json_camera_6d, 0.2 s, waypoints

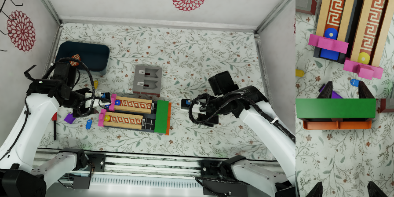R 198 61 692, -34 27 90, 12 -94 33, 67. L -213 36 691, 33 25 91, 11 95 -31, 38. Camera 800, 2 -33 -94
{"right": {"position": [0.198, 0.061, 0.692], "rotation": [-0.931, -0.225, -0.288, 0.124, -0.935, 0.331], "gripper": 0.067}, "left": {"position": [-0.213, 0.036, 0.691], "rotation": [0.936, -0.203, -0.287, 0.111, 0.946, -0.306], "gripper": 0.038}}

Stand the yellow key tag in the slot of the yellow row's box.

{"right": {"position": [0.198, 0.061, 0.691], "rotation": [-0.931, -0.224, -0.287, 0.121, -0.934, 0.336], "gripper": 0.066}, "left": {"position": [-0.225, 0.002, 0.721], "rotation": [0.813, -0.522, -0.258, 0.469, 0.850, -0.240], "gripper": 0.038}}
